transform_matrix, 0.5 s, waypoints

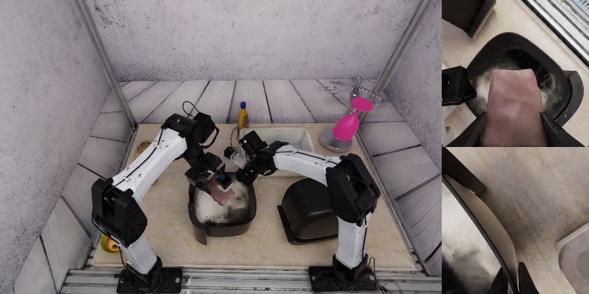R 338 -1 101, 21 40 -89, 82 -57 -6, 9. L 228 90 233, -16 -38 -91, -71 69 -16, 53. Camera -176 53 880, 65 2 -76, 0 -100 -3
right matrix: 0.532 0.820 0.210 0.338 0.721 -0.569 0.396 -0.001 0.444 -0.060 -0.894 0.101; gripper: 0.009
left matrix: -0.688 -0.708 -0.160 0.228 -0.619 0.687 -0.381 0.090 0.379 -0.163 -0.911 0.233; gripper: 0.053

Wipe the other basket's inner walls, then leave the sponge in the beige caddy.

right matrix: 0.549 0.809 0.210 0.338 0.706 -0.584 0.402 0.002 0.448 -0.073 -0.891 0.100; gripper: 0.000
left matrix: -0.362 -0.932 -0.030 0.276 -0.857 0.345 -0.384 0.119 0.368 -0.113 -0.923 0.236; gripper: 0.013
